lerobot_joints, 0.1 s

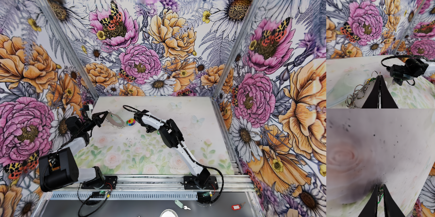R joints 46 146 124 -77 30 27, 376 -33 16, 28 -44 -85, 28 -81 52, 12. L joints 23 76 31 44 62 -21, 351 289 241, 77 -64 -1, -59 -72 37, 2. Camera -149 -83 875, 65 1 -76, 0 -100 0
{"right_j1.pos": 45.8, "right_j2.pos": 145.9, "right_j3.pos": 123.9, "right_j4.pos": -76.8, "right_j5.pos": 30.0, "right_j6.pos": 27.0, "right_grip.pos": 13, "left_j1.pos": 22.7, "left_j2.pos": 75.7, "left_j3.pos": 30.5, "left_j4.pos": 43.9, "left_j5.pos": 62.5, "left_j6.pos": -20.7, "left_grip.pos": 2}

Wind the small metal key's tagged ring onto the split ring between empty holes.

{"right_j1.pos": 45.8, "right_j2.pos": 145.9, "right_j3.pos": 123.9, "right_j4.pos": -76.7, "right_j5.pos": 30.0, "right_j6.pos": 27.0, "right_grip.pos": 12, "left_j1.pos": 22.7, "left_j2.pos": 75.7, "left_j3.pos": 30.5, "left_j4.pos": 43.9, "left_j5.pos": 62.5, "left_j6.pos": -20.7, "left_grip.pos": 0}
